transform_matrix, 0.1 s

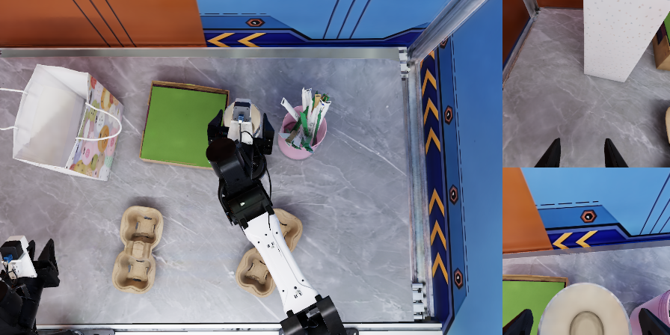R 528 -120 206, 87 -7 -48, -9 -100 -2, 92. L 248 336 152, 81 5 -58, 7 -100 0, 38. Camera 288 -137 1152, 14 0 -99, -1 -100 0
right matrix: 0.477 -0.093 0.874 0.528 -0.058 -0.996 -0.074 -0.120 0.877 -0.015 -0.481 0.206; gripper: 0.092
left matrix: 0.581 0.068 0.811 0.248 0.041 -0.998 0.054 0.336 0.813 0.001 -0.582 0.152; gripper: 0.038

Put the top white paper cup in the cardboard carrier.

right matrix: 0.517 -0.068 0.853 0.531 -0.023 -0.998 -0.065 -0.118 0.856 0.014 -0.517 0.184; gripper: 0.094
left matrix: 0.581 0.070 0.811 0.248 0.041 -0.998 0.056 0.336 0.813 0.000 -0.582 0.152
